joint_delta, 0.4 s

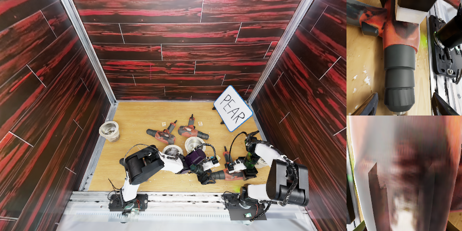R joints -13 78 38 -62 -1 -109, 137 -330 30, -21 7 -97, 97 11 -20, 68. L joints -65 111 54 15 29 -4, 118 -147 41, -18 -78 -60, -92 -8 39, 70. Camera -134 62 897, 63 0 -78, 0 -100 -1

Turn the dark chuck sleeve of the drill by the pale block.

R500500500500500500459 L506522517482521504501
